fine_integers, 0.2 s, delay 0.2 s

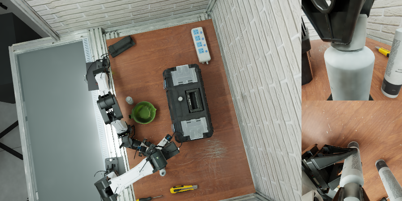R 266 -192 162, -1 0 -100, 72 -69 -1, 20. L 266 -194 71, 91 -42 -1, -42 -91 -1, 32. Camera 260 -65 1332, 1 13 -99, 99 -12 -1
26579,-19160,16208,-28824,-12348,114,2027,26608,-19353,7115,19874,-4494,19759,3210

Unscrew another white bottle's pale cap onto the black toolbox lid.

26650,-19226,17889,-27707,-14709,59,0,26607,-19333,7124,19872,-4491,19760,0
